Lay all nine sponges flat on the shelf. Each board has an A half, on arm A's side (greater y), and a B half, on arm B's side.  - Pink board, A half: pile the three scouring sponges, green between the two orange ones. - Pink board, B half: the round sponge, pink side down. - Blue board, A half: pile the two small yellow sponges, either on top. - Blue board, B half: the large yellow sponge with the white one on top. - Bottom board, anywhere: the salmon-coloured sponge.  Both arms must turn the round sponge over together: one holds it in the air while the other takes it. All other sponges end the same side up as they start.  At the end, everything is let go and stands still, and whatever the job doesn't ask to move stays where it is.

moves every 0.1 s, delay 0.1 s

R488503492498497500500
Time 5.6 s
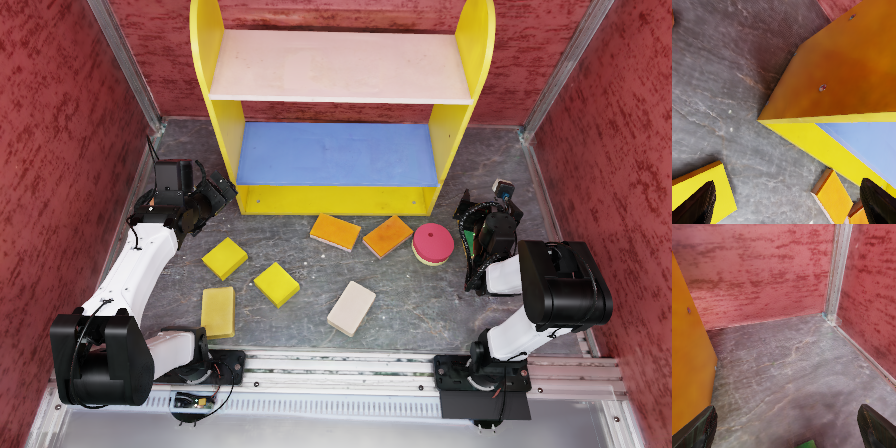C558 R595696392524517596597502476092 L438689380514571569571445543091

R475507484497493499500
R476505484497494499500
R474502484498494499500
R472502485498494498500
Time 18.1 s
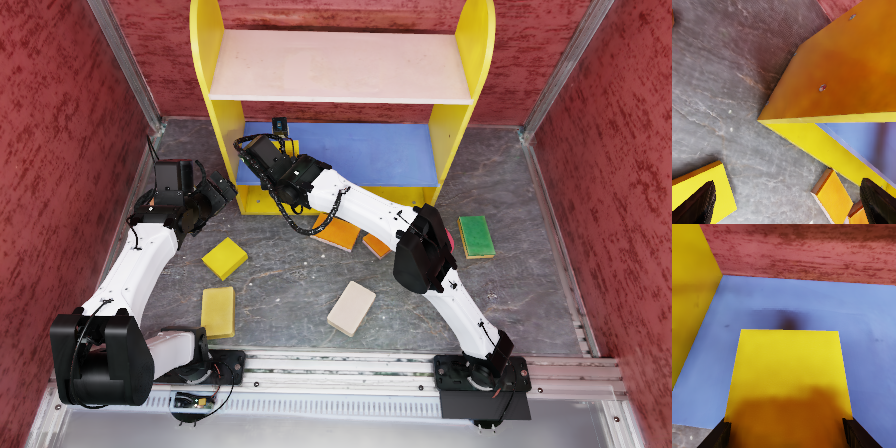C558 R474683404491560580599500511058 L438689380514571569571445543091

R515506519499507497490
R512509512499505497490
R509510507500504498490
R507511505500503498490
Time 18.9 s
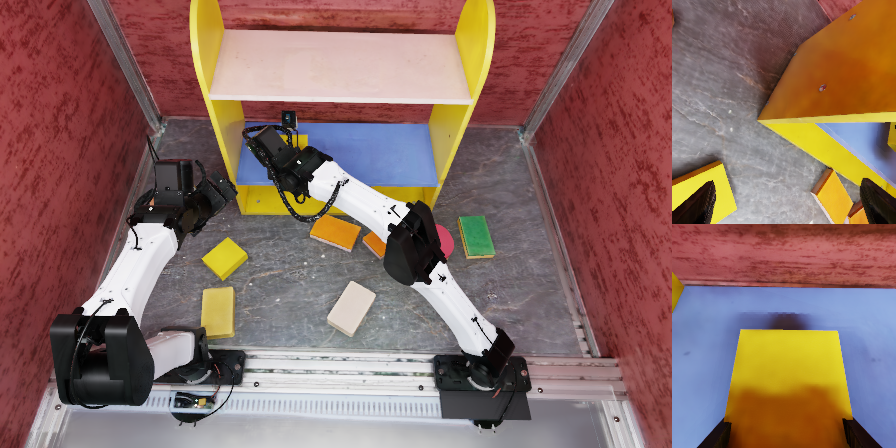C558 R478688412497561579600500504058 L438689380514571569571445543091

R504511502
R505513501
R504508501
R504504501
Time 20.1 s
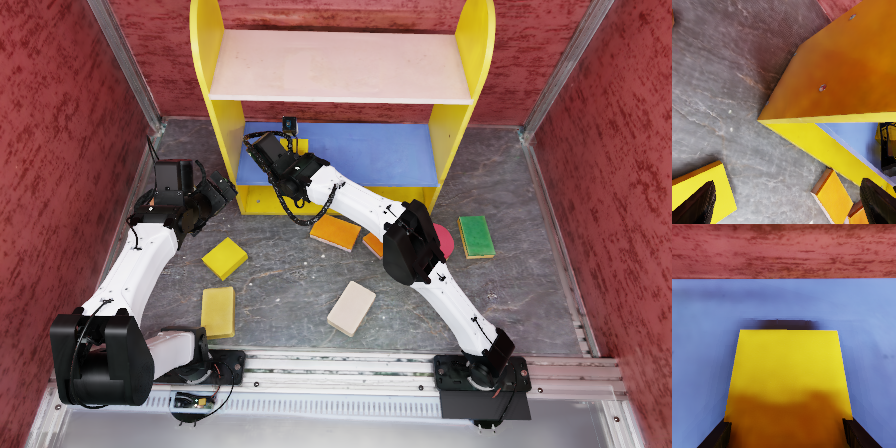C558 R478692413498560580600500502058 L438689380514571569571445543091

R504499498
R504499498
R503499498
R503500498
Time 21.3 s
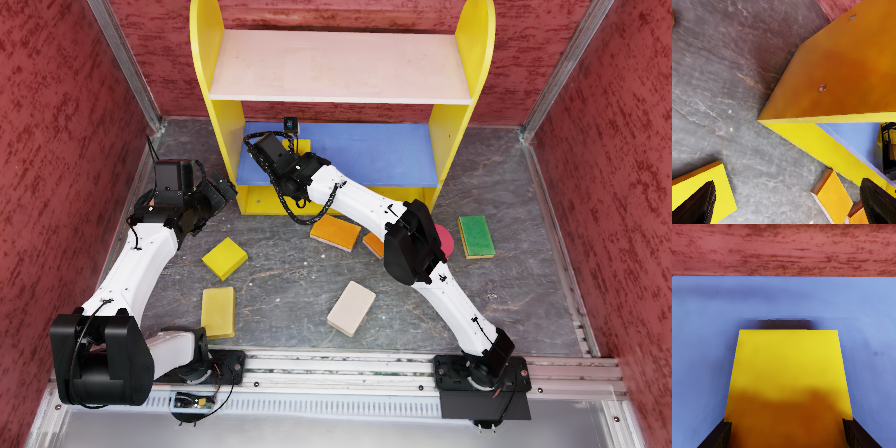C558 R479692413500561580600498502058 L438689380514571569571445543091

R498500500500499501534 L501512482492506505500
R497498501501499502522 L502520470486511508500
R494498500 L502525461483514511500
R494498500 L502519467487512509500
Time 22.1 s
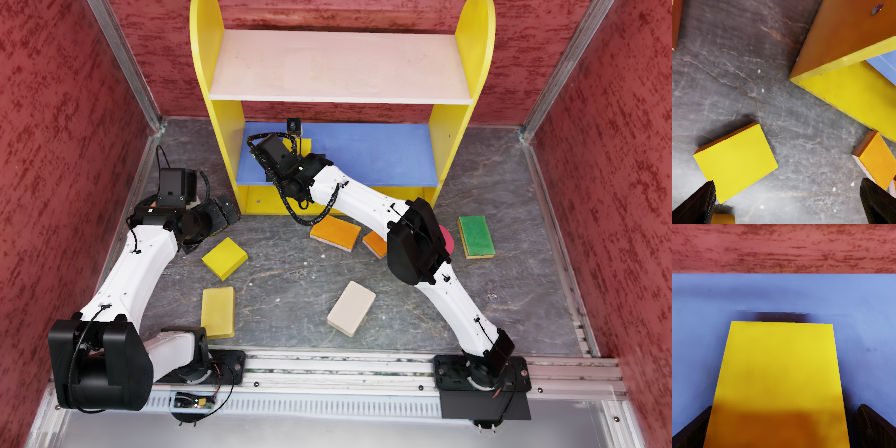C558 R481693411500561579600498501090 L438697367514585550584463540091

R495489479 L498526457482514510500
R496489483 L498522463485512509500
R497487482 L497524459482513509500
R499484481502502502500 L496525455481514510500
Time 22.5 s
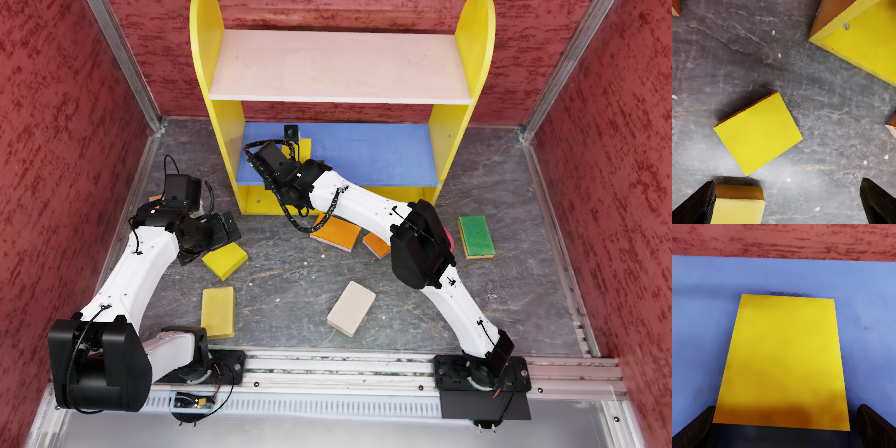C558 R480693406499562578600496504090 L438701358512592537590474534091

R503480479502502502500 L495528448478517511500
R505477478503502502500 L494531444475518512500
R508473480504502503500 L492529443474518512500
R510470483504502503500 L491528442474518512500
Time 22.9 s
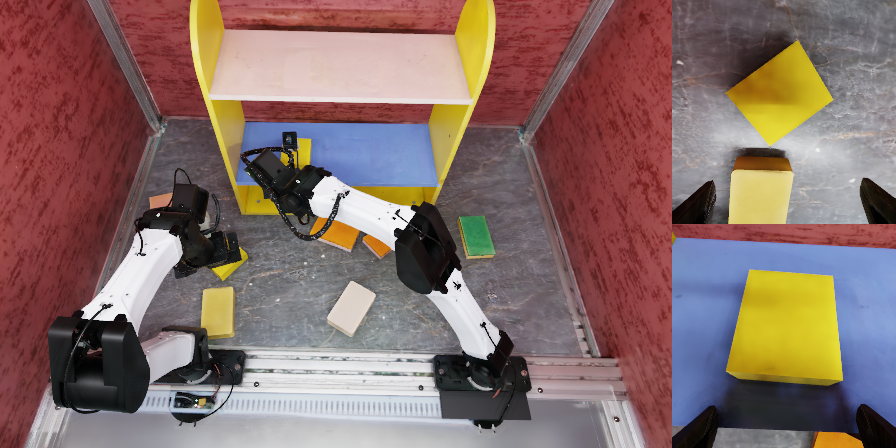C558 R480692399499564577600495506090 L438707348508598521596487523091

R516464482504501503500 L492521454479513509500
R521460480504500503500 L493514467485509506500
R517467484504500503500 L494507479490505504500
R517464486504499503500 L495506483492503503500
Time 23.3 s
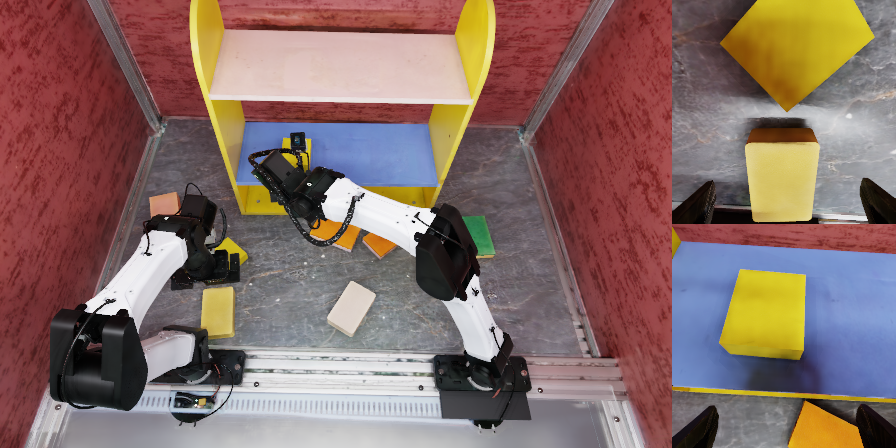C558 R486684392498564577600496507090 L437712339503600507599497513091

R519466486503498503500 L496506483492502502500
R525467483502496501500 L496506484492501502500
R518471487502496501500 L497506486493501502500
R518469489502496502500 L498504490495501501500
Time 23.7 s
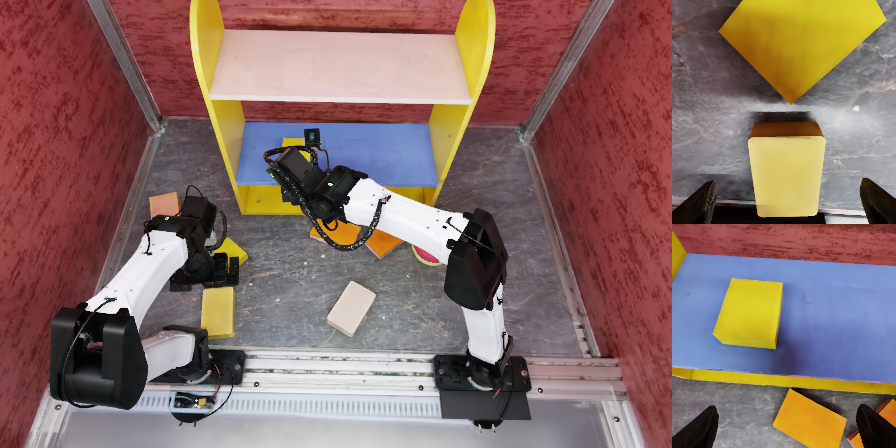C558 R492677388495564577600497509090 L436712337502600504599498511091

R522471491502495502500 L499502494
R529473489501495500500 L500500498
R523475493501496501500
R522471494502496502500
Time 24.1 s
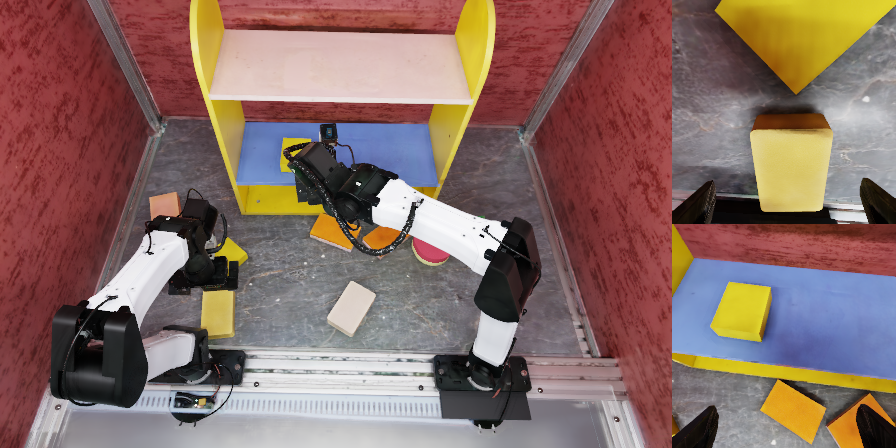C558 R501668383490563577599498514090 L436713335501600500600499510091

R524474493502495501500
R531475491502494500500
R523478494502495501500
R523475494503495501500
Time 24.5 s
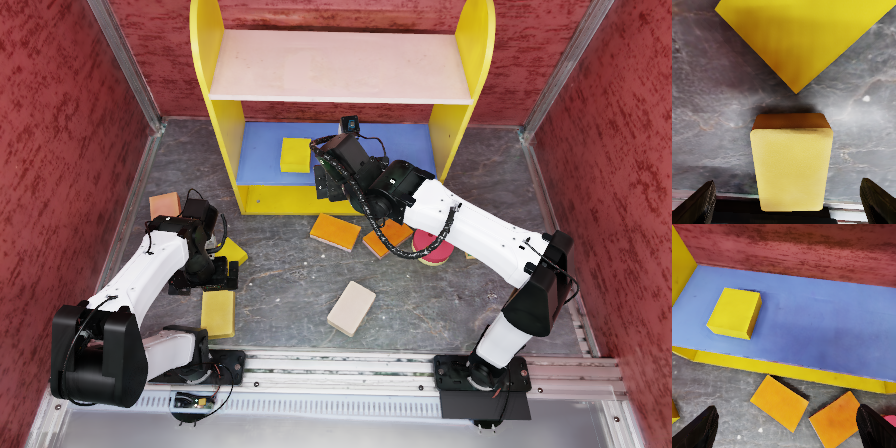C558 R510660380486563577598499519090 L436713335501600500600500510091

R523477493503494501500
R530478491503493500500
R523480494503495501500
R522477493504494502500
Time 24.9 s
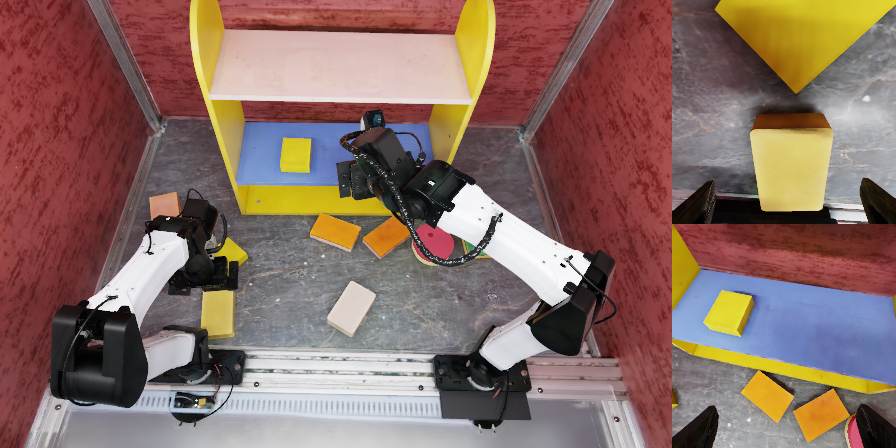C558 R519653377481561577597500523090 L436713335501600500600500510091

R522479492504493502500
R529479491504493501500
R521481493504494501500
R520479492505494502500
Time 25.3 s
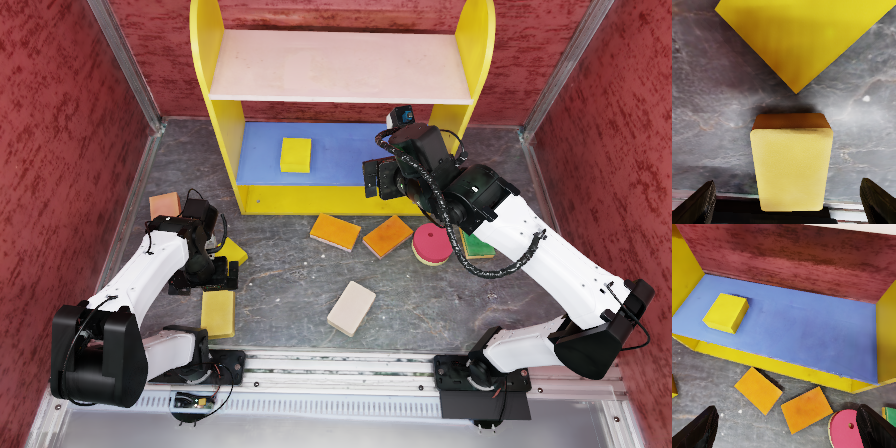C558 R529647373476558578596501528090 L436713335501600500600500510091

R521482491505493501500
R528481490505493501500
R520482492505494501500
R518481490506493502500
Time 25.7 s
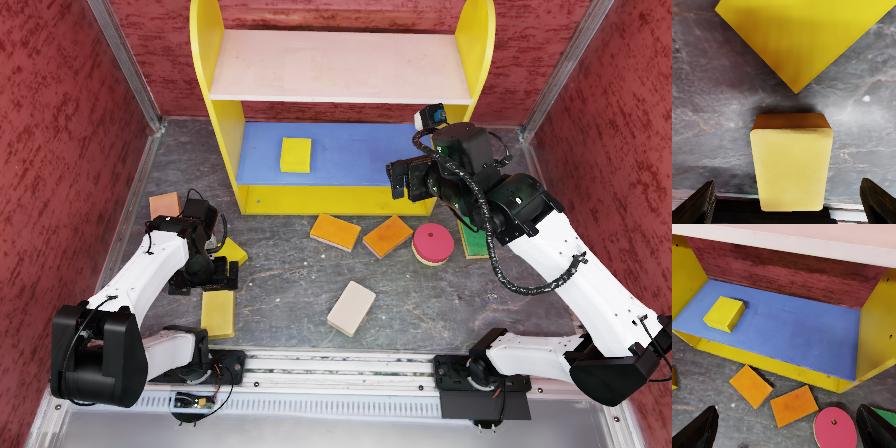C558 R539641370472555579595502532090 L436713335501600500600500510091

R515485491506493501500
R517487492505494501500
R514484492506494501500
R509486495505495501500
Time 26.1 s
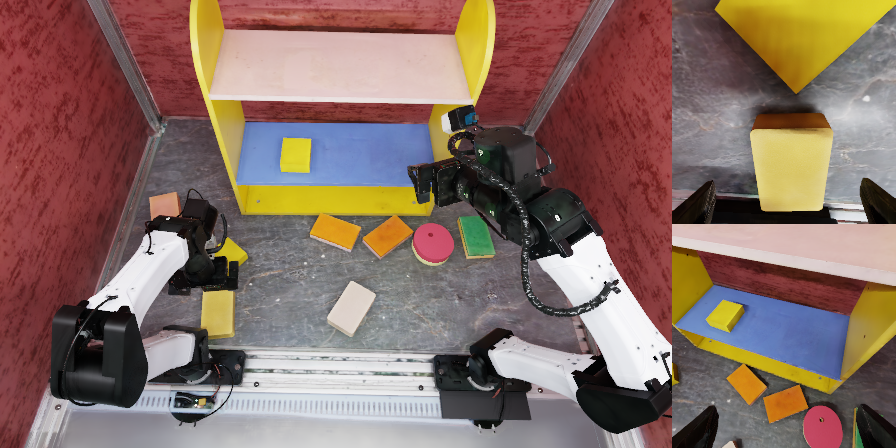C558 R546637366468551580593502536090 L436713335501600500600500510091

R505490497504495500500
R503492499503496500500
R503493500503497501500
R503492500504497501500
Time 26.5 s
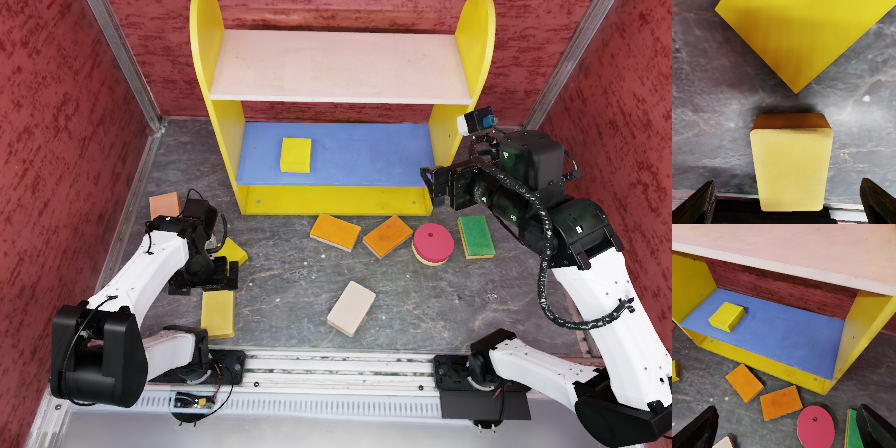C558 R551634363466548581592501539090 L436713335501600500600500510091

R503491500504497501500
R502491500504497501500
R502491501504498501500
R500492502503498501500
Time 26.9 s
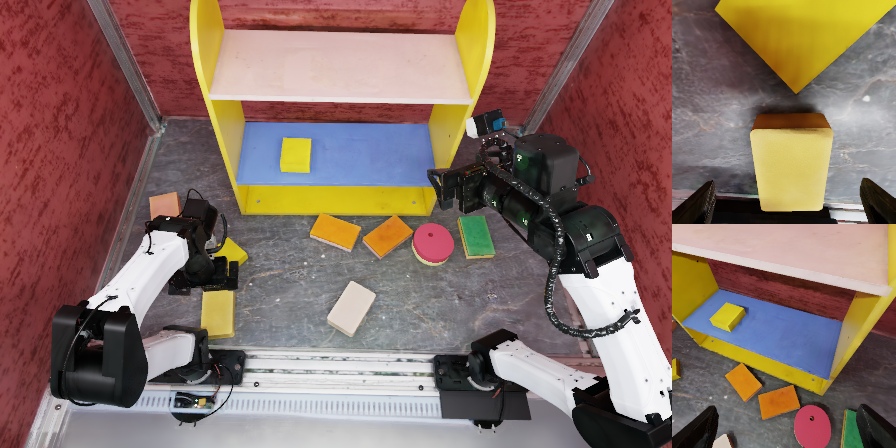C558 R553633361464546581592500540090 L436713335501600500600500510091

R498493504
R497494505
R497494506
R497494506
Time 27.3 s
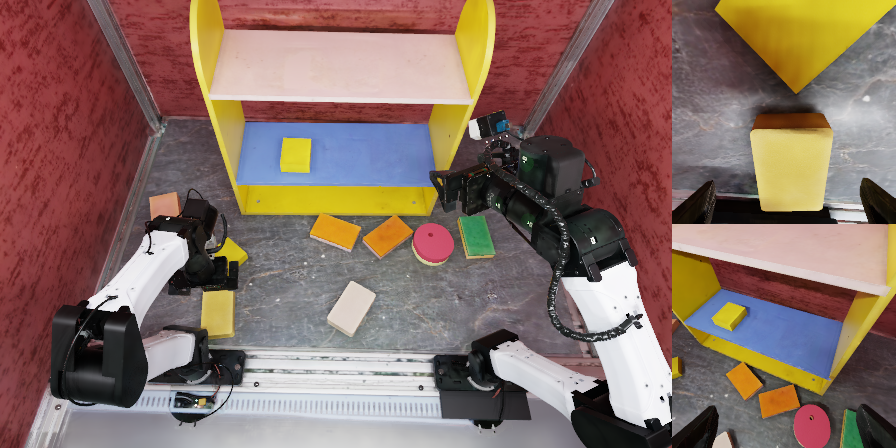C558 R554633361463546581591500541090 L436713335501600500600500510091

R497493507
R497493507
R498492506503500501500
R499491504504500501500
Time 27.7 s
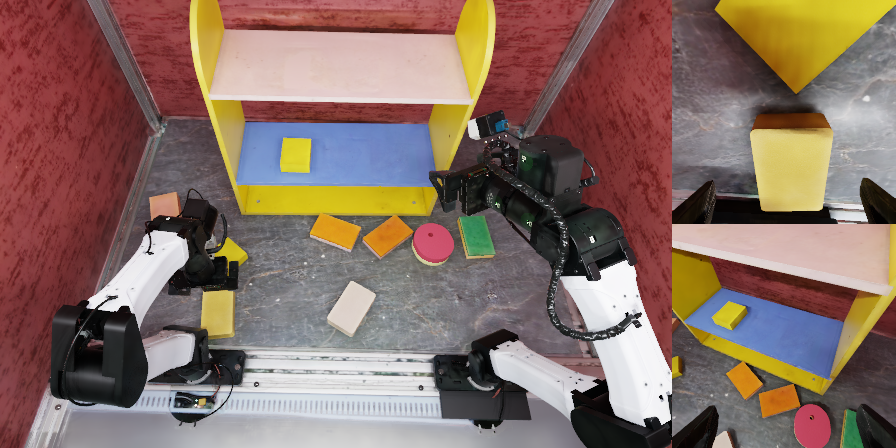C558 R554633361463547580591500542090 L436713335501600500600500510091

R499491502503500501500
R499492501503500501500
R500493500
R500496500
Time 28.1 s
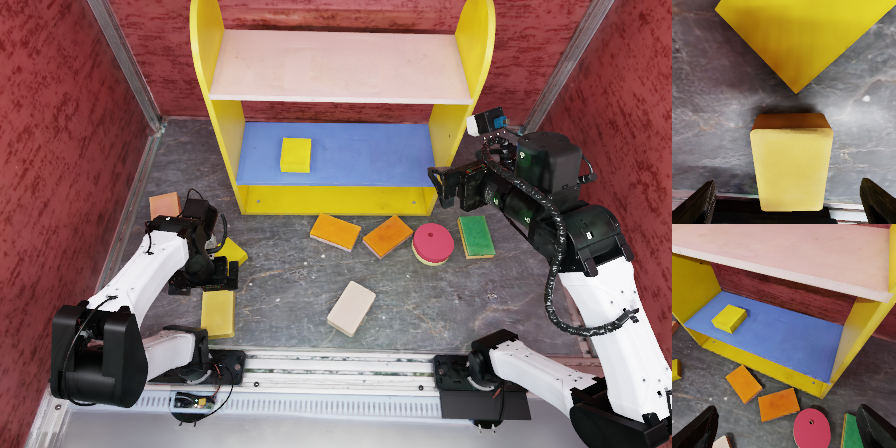C558 R553632362463545581591500542090 L436713335501600500600500510091

R500498499
hold
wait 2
L501511501501500500493
L503520502501500500493
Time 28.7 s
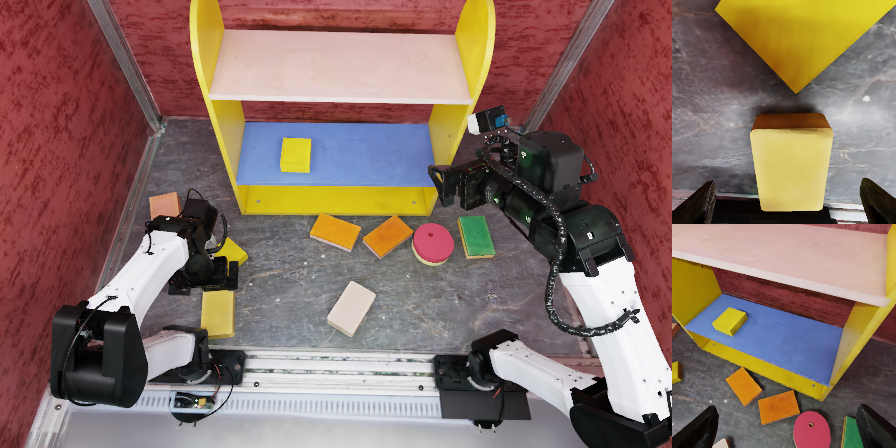C558 R553631363463544582591500542090 L436713335501600500600499510090

L503521501
L502523500
L501522502
L501522501
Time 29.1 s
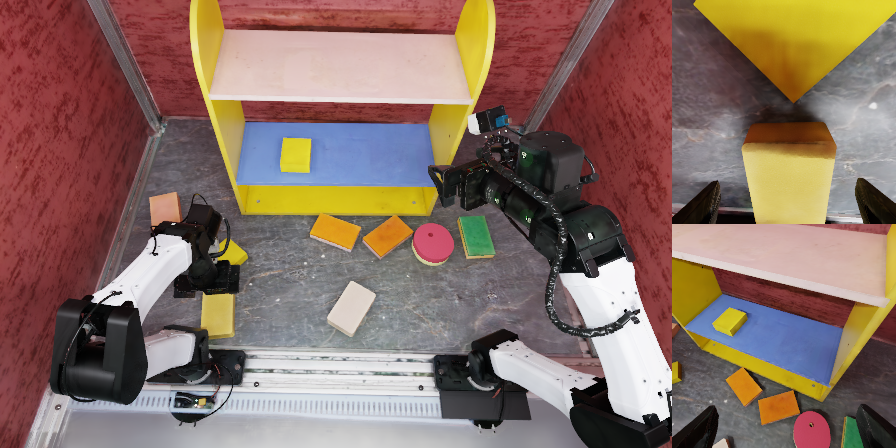C558 R553631362463544582591500542090 L436718335501600500600499509085

L501520501
L501517501
L501514500
L500513499
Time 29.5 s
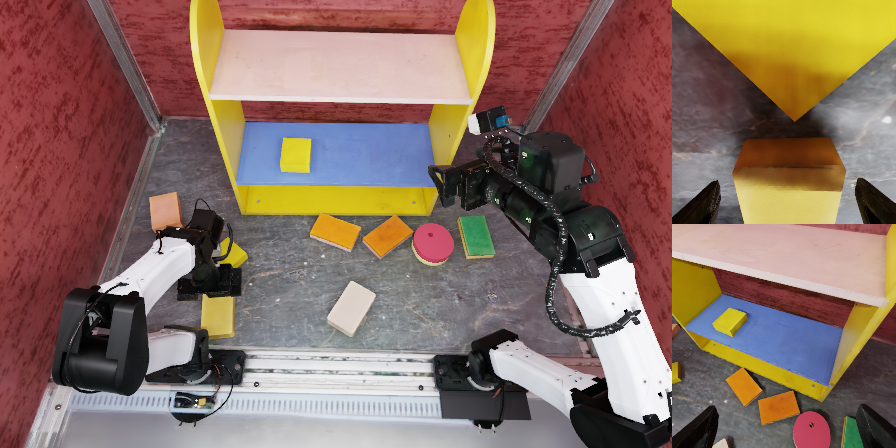C558 R553631362463544582591500542090 L436723336501600501600499509085

L500513498
L500515497
L500514497
L500511497
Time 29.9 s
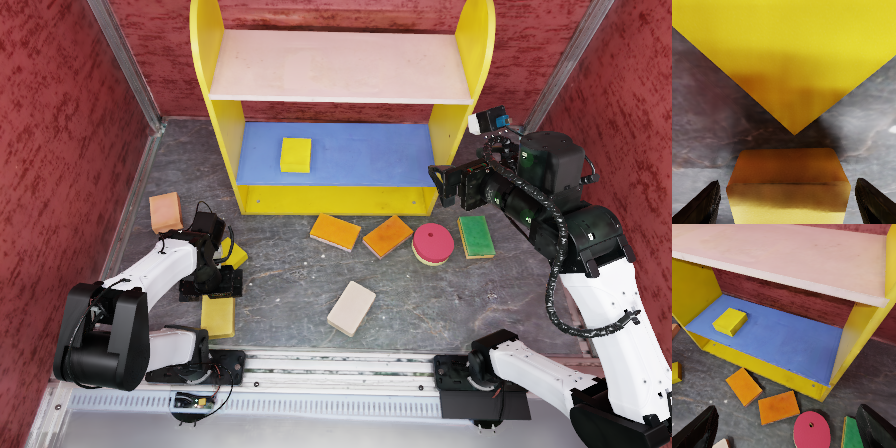C558 R553631362463544582591500542090 L436725336501600501600499509085

L500508498
L500507497
L500507495
L500507494
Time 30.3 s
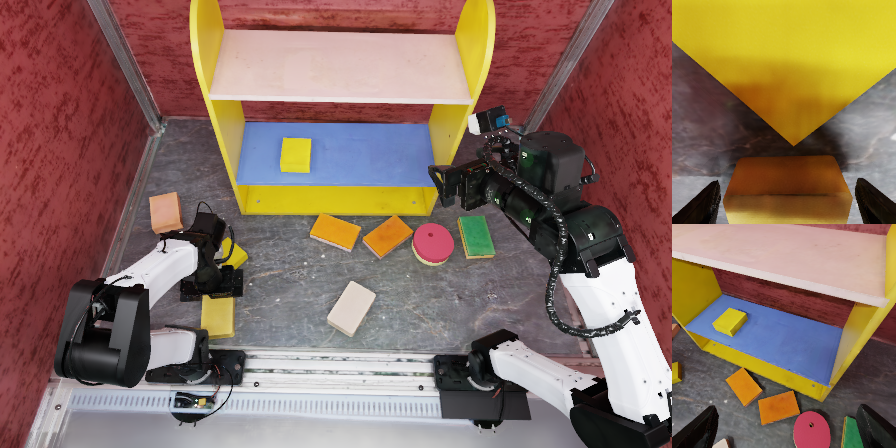C558 R553631362463544582591500542090 L437726337501600502600499509085

L500506494497500501500
L500505495
L499503498
L499501499
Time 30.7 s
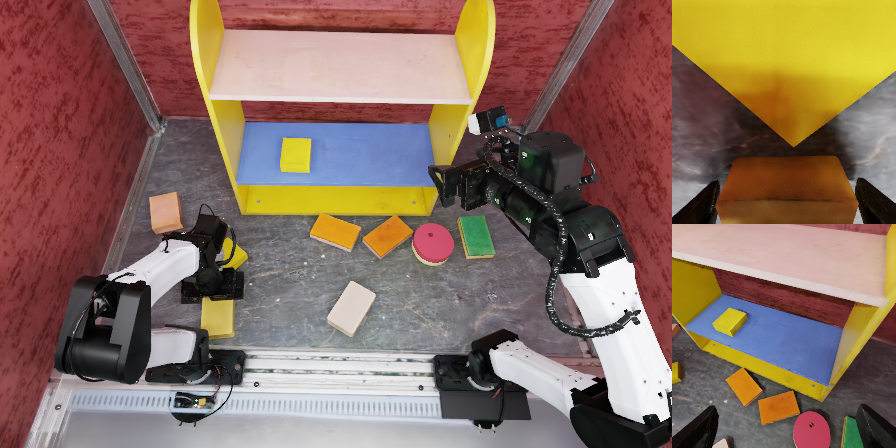C558 R553631362463544582591500542090 L437728336501600500600499509085

hold
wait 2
R493506496503497498500 L499500500500500500493
R485512493506494496500 L499500500500500500493
R476521489511490493500 L499500500500500500486
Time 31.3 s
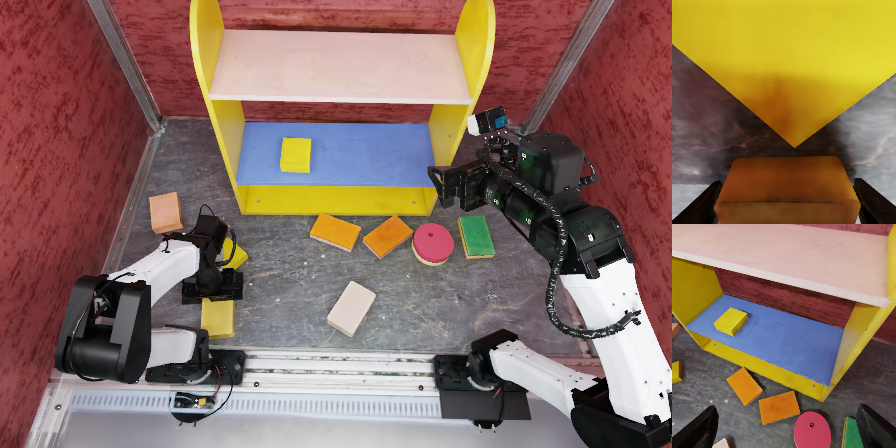C558 R553631362462544582591500542090 L437728335501600500600499510082

R472524490515489491500 L500499500500500500486
R480515496513493493500 L500499500500500500486
R480511498516494493500 L500499500500500500486
R478510498518494493500 L499499500500500500486
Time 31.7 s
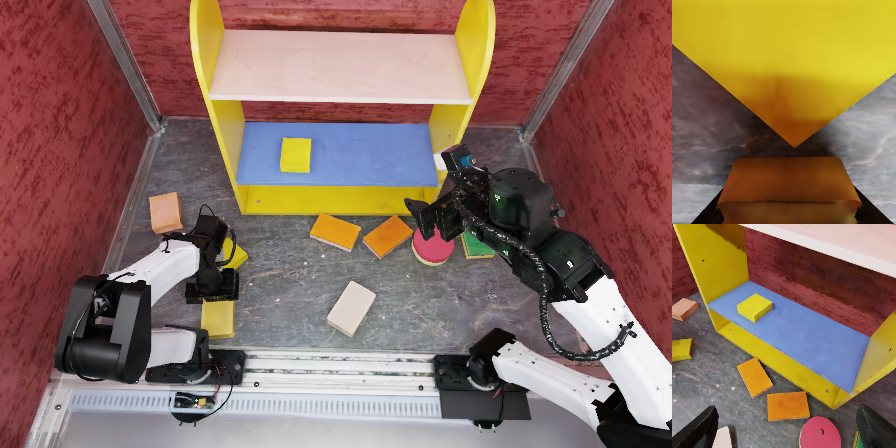C558 R543641355453540578582488556090 L437728335501600500600499510061

R480512497515495494500 L500499500500500500486
R479513497516495494500 L501486500500500500493
R478512498518495494500 L502472500500500500493
R480512496516495495500 L502469502501499500493
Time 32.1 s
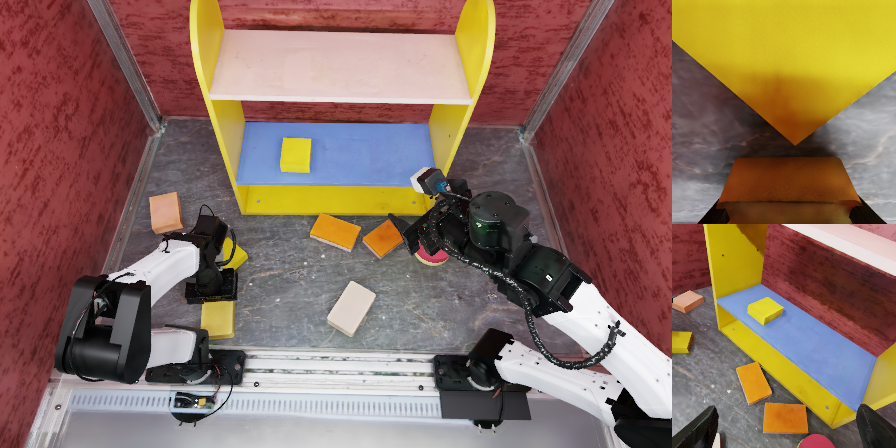C558 R535647352447534578575475562090 L437727335500600499600500510058

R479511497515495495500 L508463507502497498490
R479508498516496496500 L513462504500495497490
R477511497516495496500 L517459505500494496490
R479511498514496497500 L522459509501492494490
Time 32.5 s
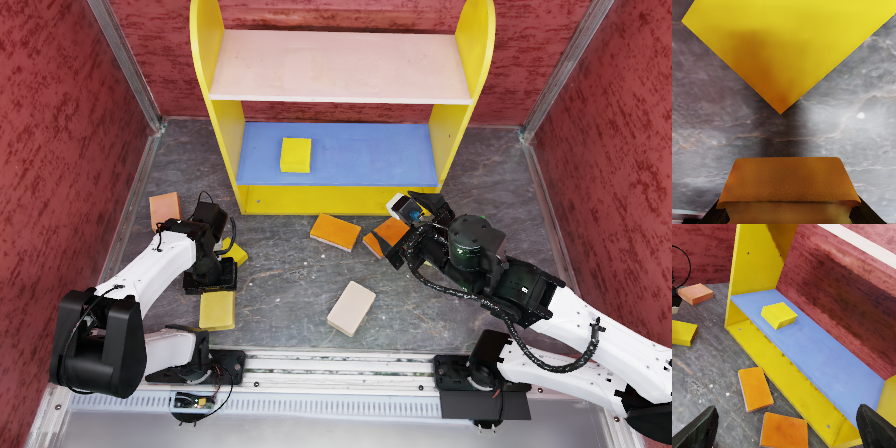C558 R527654349442529576566461565090 L439716338501600502599499511058

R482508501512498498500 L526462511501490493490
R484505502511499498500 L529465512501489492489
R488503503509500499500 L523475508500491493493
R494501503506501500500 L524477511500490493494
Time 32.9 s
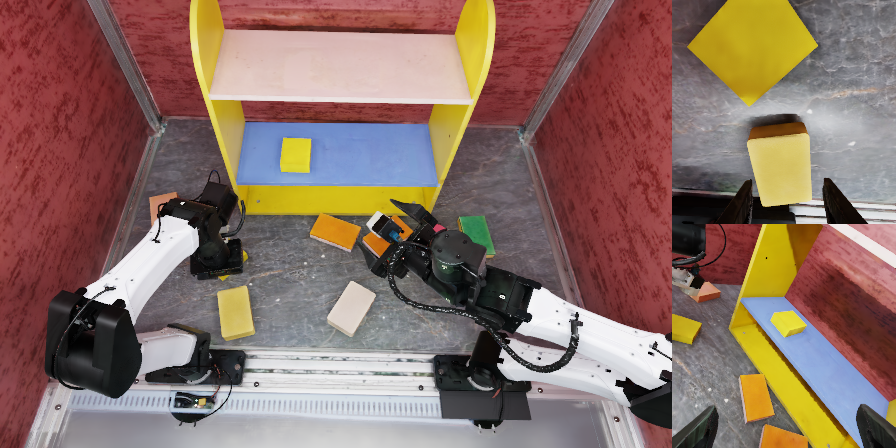C558 R521658347439524575560452564090 L446705342506600506598493517041

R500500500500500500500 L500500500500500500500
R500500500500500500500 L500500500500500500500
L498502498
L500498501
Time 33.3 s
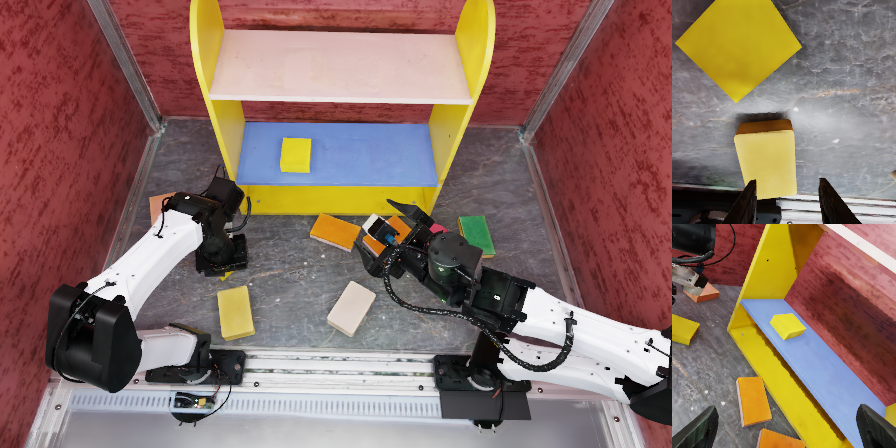C558 R520658348439523576560450563090 L449703342507600504598492520037

L500497502
L500497502
L498505496500499501540
L496511492500498502540
L496512491499498502535
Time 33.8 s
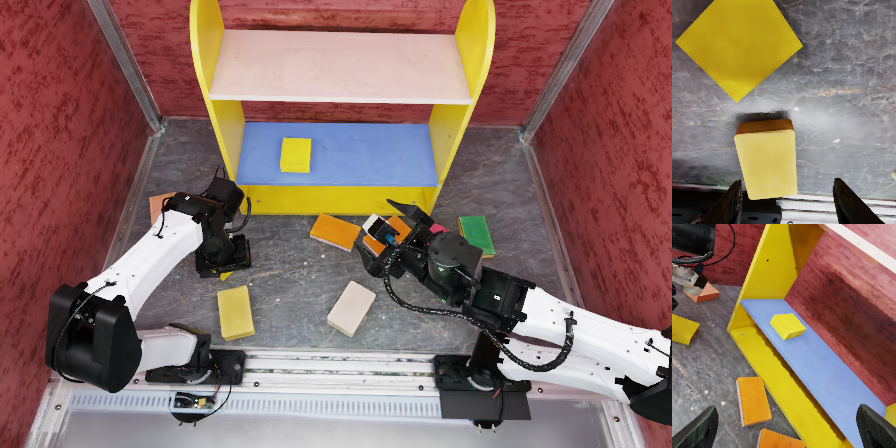C558 R520658348439523576560450563090 L448704342507600504598493520066

L496512492500498502515
L497510495501497502508
L497510495501497502500
L497509495501498502500
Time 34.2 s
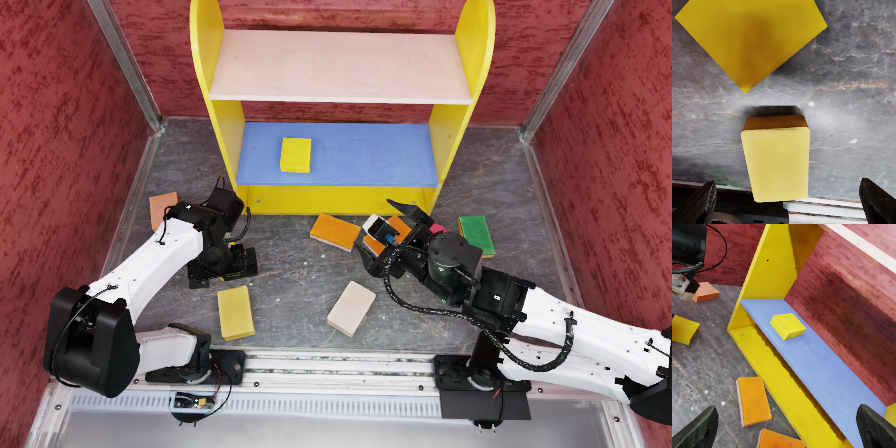C558 R520658348439523576560450563090 L447708338504600501598496522091

L497507497
L498507497501498501500
L498507497
L498507497500498502500
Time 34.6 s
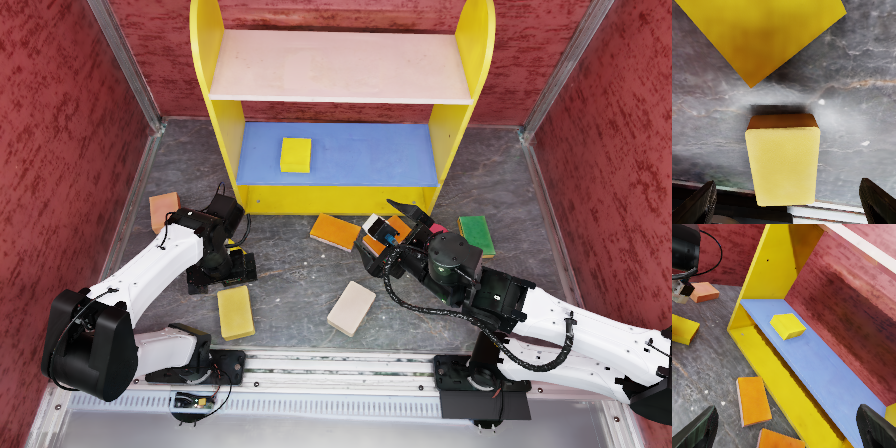C558 R520658348439523576560450563090 L446711337502600501597498523091

L498506497
L499503499
L500502500
hold
